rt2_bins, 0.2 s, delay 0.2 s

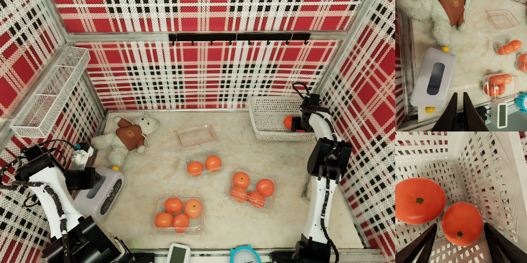R 575 -488 63, 37 -34 -86, -29 -92 24, 83. L 230 402 210, 44 -27 -86, -6 -96 27, 12. Camera -120 55 890, 64 0 -77, -1 -100 0

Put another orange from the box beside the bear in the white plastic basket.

0 131 150 156 130 119 130 11 128 128 128 128 128 128 224
